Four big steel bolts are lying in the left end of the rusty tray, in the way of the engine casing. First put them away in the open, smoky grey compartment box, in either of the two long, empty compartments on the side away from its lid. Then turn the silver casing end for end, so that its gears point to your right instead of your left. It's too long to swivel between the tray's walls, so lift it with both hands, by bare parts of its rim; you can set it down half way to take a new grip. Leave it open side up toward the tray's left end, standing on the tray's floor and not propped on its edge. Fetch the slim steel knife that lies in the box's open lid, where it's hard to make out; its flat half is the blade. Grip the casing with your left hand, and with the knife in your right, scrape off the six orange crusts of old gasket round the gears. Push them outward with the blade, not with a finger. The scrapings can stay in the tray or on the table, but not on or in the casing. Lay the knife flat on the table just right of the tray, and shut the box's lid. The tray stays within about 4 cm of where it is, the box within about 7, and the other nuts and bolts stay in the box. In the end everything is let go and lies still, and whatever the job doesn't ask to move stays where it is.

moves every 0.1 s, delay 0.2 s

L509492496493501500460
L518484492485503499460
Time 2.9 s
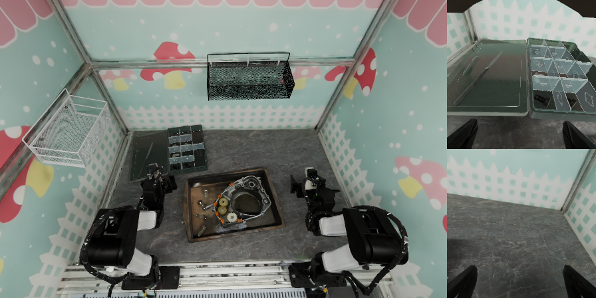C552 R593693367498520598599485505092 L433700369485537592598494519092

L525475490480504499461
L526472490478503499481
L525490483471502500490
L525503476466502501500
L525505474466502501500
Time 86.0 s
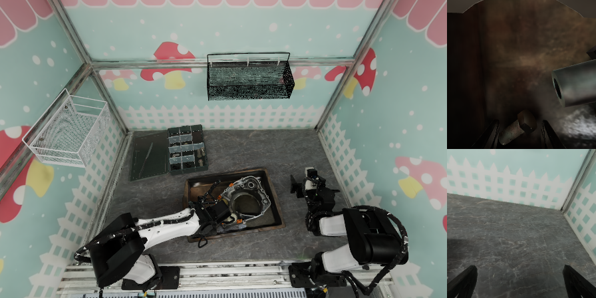C552 R593694367498520598599485505092 L483717314491597522599507510043

L491510488495502504500
L490510488495502504500
L490510488495502505500
L490509488495502505500
L490509488495503505500
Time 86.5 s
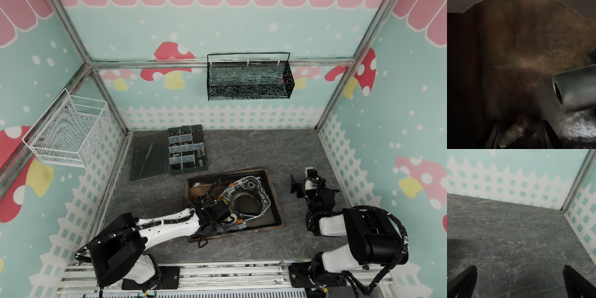C552 R593694367498520598599485505092 L483717315492597522599506511043

L490509487495503505500
L491508491494501502487
L492507493494499500487
L491505495494497500493
L490503497494496499500
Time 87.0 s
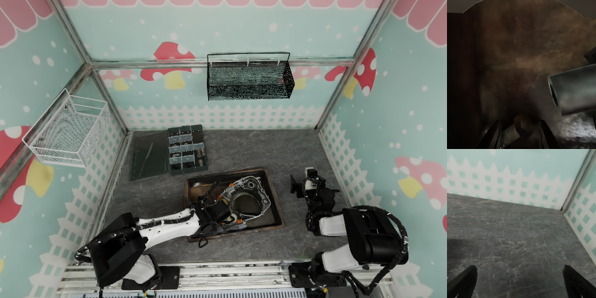C552 R593694367498520598599485505092 L484718315493597522599504510035

L490503497495496499500
L491505497496497500500
L491508496498498502500
L491508496498499502500
L491508497498499502500
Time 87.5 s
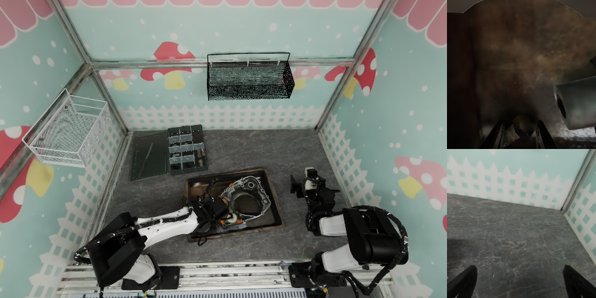C552 R593694367498520598599485505092 L484718315496598519599501512032

L491508496498499502500
L491508496498498502500
L491508496498498502500
L491508496498498502500
L491508496498498503500
L491508496498498503500
L491508496498498503500
L491508496498498503500
L491508496498498503500
L491508496498498503500
L491508496498498503500
L491508496498498503468
L491508496498498503468
L491508496498498503469
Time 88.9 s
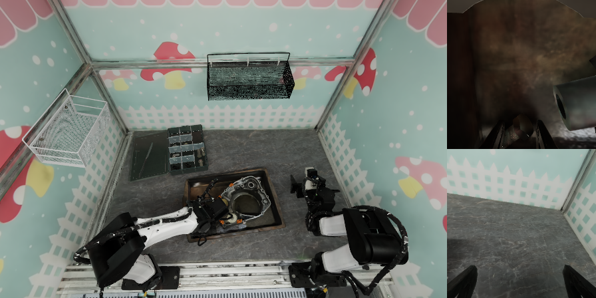C552 R593694367498520598599485505092 L484718315497598519599501512032

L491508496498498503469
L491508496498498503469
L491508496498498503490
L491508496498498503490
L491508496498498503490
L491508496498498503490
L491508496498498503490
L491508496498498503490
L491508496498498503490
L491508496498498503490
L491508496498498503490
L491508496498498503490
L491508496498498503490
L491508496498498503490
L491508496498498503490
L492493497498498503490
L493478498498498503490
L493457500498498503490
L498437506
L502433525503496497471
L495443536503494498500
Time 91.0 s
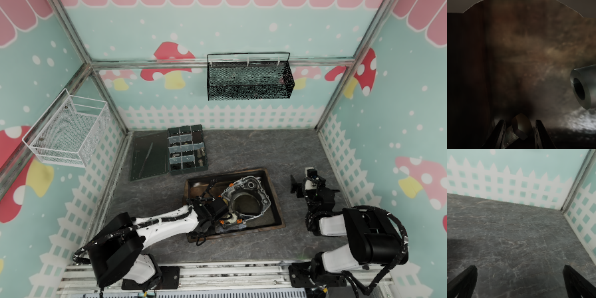C552 R593694367498520598599485505092 L482713314492599515599506512015

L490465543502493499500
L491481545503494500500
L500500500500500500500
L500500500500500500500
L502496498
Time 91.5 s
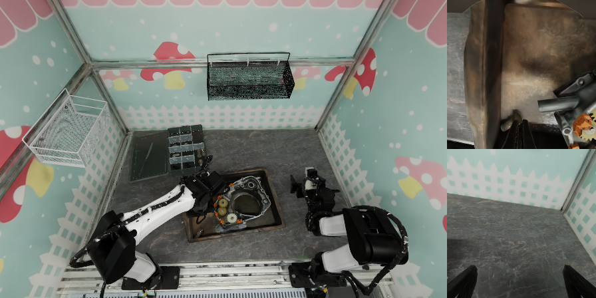C552 R593694367498520598599485505092 L480699327492599515598504521000

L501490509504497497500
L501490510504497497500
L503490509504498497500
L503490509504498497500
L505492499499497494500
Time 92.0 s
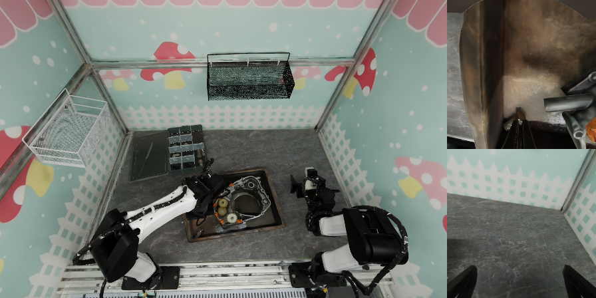C552 R593694367498520598599485505092 L480701324491599512598507519000

L507494487493496491500
L509498477487495489500
L508500471484495487500
L507505471483495488500
L505508472484495491500
L505509476486496493500
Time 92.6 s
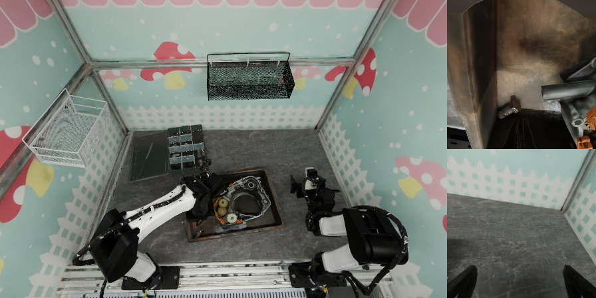C552 R593694367498520598599485505092 L482702319500600500598500522000

L504509482489497494500
L502510487491498496500
L502511490492498497500
L503511492494499498500
L503511493494499498500
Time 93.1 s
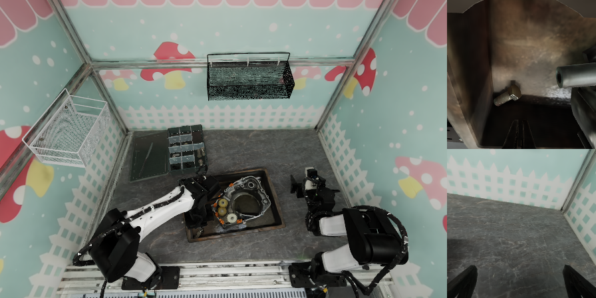C552 R593694367498520598599485505092 L484706312508599485596496526000

L502511494495499498500
L502509495495499498500
L501507496497499498500
L501504497
L500503498
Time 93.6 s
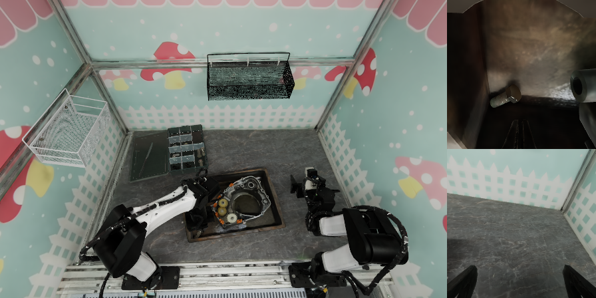C552 R593694367498520598599485505092 L484708310509598480596496527000

L500502498
L500502498
L500501498
hold
hold
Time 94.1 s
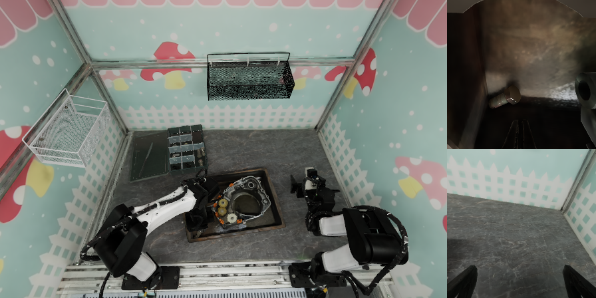C552 R593694367498520598599485505092 L485709310510597479596496528000

hold
hold
L497505494499502501500
L495509487498504501500
L496516487498504502500
L499519492499503501500
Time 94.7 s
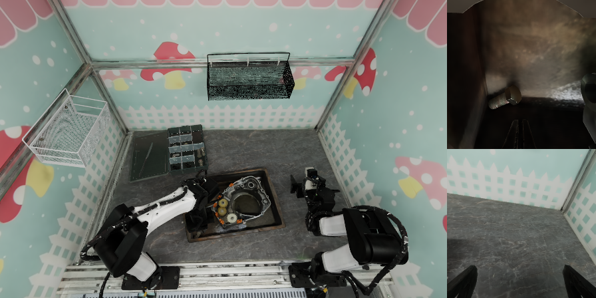C552 R593694367498520598599485505092 L484710309510597478596496528000

L503518497
L503518500500501501500
L503515501
L503512503
L502508507506501501500
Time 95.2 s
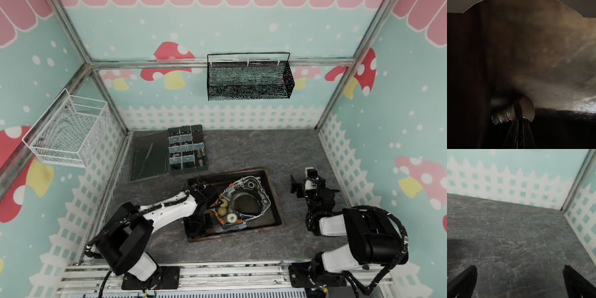C552 R593694367498520598599485505092 L482717306508597475597499526000

L500506511510501502500
L499504516516501504500
L498501521520500504500
L498499527520502503500
L497499531519503502500
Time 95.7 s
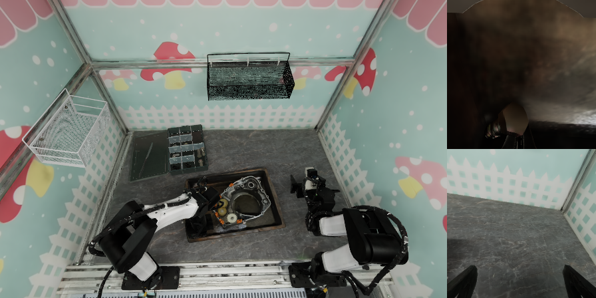C552 R593694367498520598599485505092 L483720307507598481597498525000

L497499534515504501500
L497499535512506500500
L498492531511505500500
L500484524510504501500
L501475514512502507500
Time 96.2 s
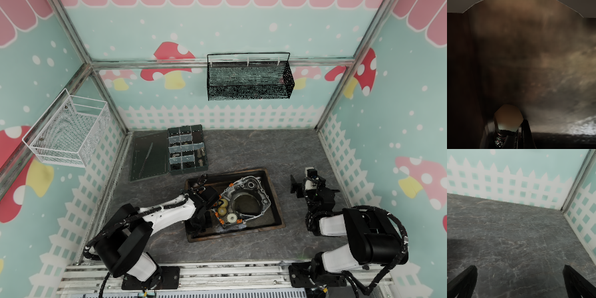C552 R593694367498520598599485505092 L481720313505600492598497521000

L501466507513500511500
L499471503511500510500
L497480503508498507500
L493489504505497505500
L495492505504498504500
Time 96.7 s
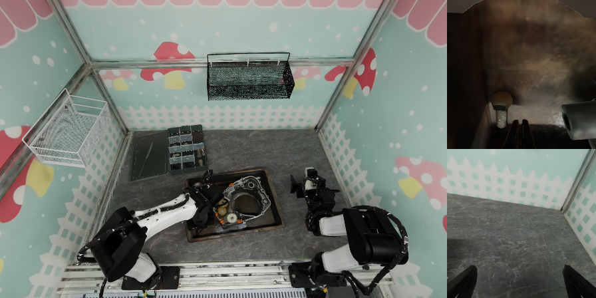C552 R593694367498520598599485505092 L482713316498600503598501517000

L498492506504499502500
L499492506504499502500
L500493506504499501500
L501494505503499500500
L501496503
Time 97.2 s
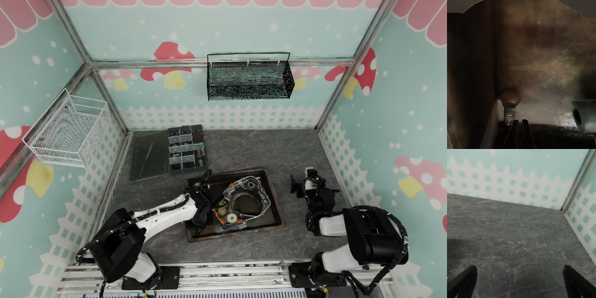C552 R593694367498520598599485505092 L480712316495600504598504519000

L501499501
hold
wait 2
L497499497501499505528
L494498495502497510528
L491500493503496514519
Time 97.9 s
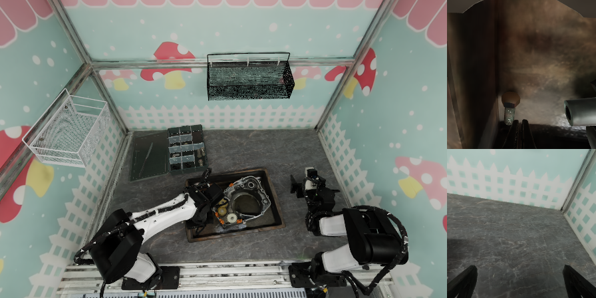C552 R593694367498520598599485505092 L480711318494600506598504520004

L488505492503496517500
L487514494501496514500
L488519496500497510500
L491521499500497506500
L492523498499498505500
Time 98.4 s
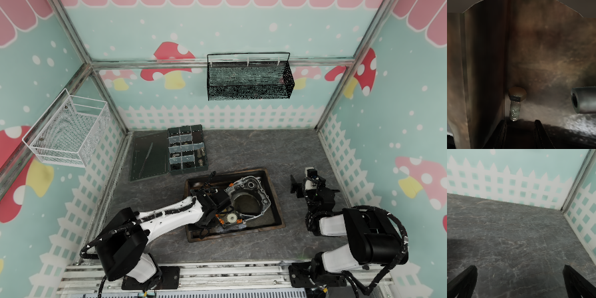C552 R593694367498520598599485505092 L479711316481598510596516523027

L493521498499499504500
L495519498499500503500
L495518498
L495517497499500503500
L497516498499501501500
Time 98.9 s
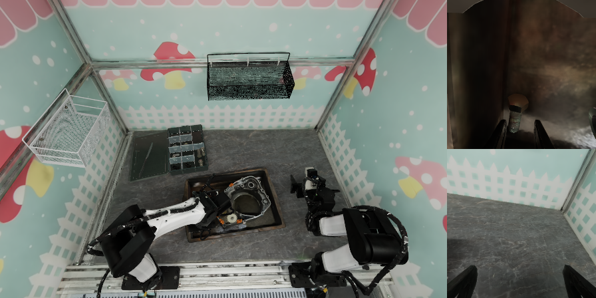C552 R593694367498520598599485505092 L478715316480597510595517524027

L499514499499502498500
L501513499500503496500
L502512499500504494500
L502512498499504495500
L502512498498503496500
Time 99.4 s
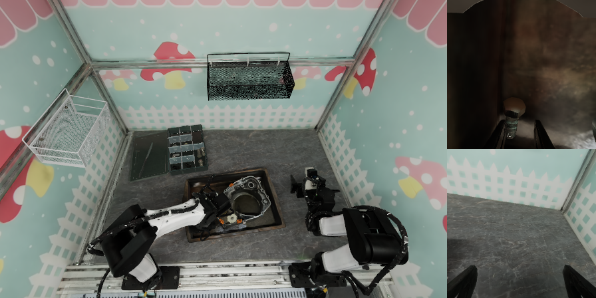C552 R593694367498520598599485505092 L479717316482598512596514523028

L502513498497502497500
L502513498497501497500
L502513498498501498500
L502513498498501498500
L502512498498501498500
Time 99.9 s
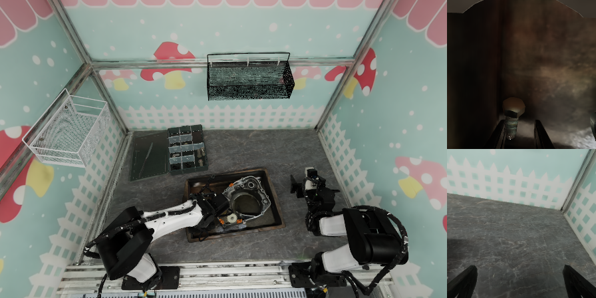C552 R593694367498520598599485505092 L479717316484598513597513521028

L502512498498500498500
L502512498498500498500
L502512498498500498500
L502512498498500498500
L502512498498500498500
L502512498498500498500
L498503498497499501500
L495495497496498505500
L494495496496497506500
L493497496496497507500
L492503495497497506500
L492508495497498506500
L494507497498498505500
L494509497498499504500
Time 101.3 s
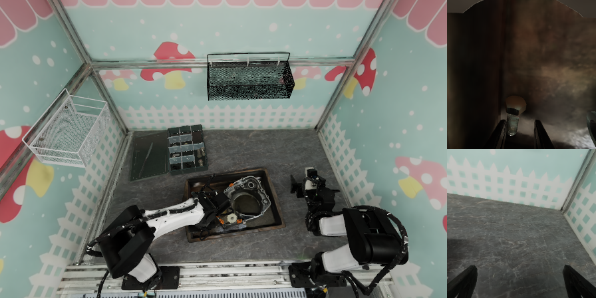C552 R593694367498520598599485505092 L479716316482598511596515523028

L495510498499499503500
L496511498499499503500
L495510497499499504500
L494510497499499504500
L493510497498499504500
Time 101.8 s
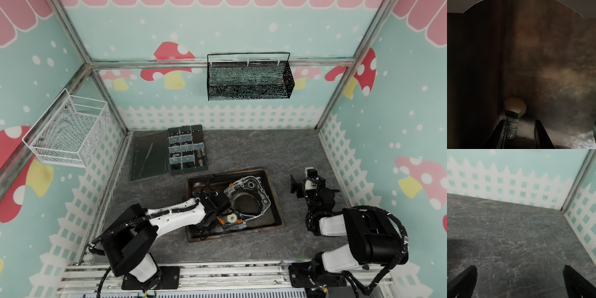C552 R593694367498520598599485505092 L479717316481598510596516524028

L493510497498500504500
L493510497498500504500
L494510496498500504500
L494509496498500504500
L494509496498500504500
L493509497498500504500
L493509497498500504500
L493509497498499504500
L493509496498500504500
L494509496498500504500
L493507496498500503507
L492504496498500503507
L493507496499500503500
L495508496
L496508497
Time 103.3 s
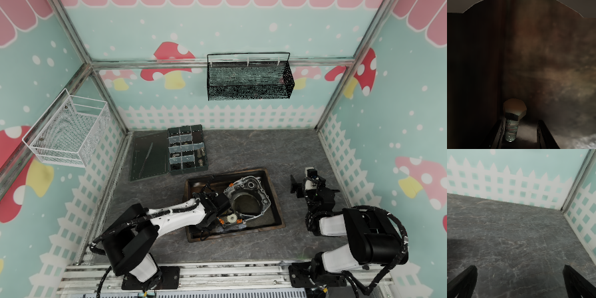C552 R593694367498520598599485505092 L478718316480598510596517524034

L495506498
L495503498
L495503498
L495503498
L495503498
L495503498
L495503498
L495503498
L495503498
L495502498
L495502498
L495503498
L495503498
L496503498499500500465
L498504499500501498465
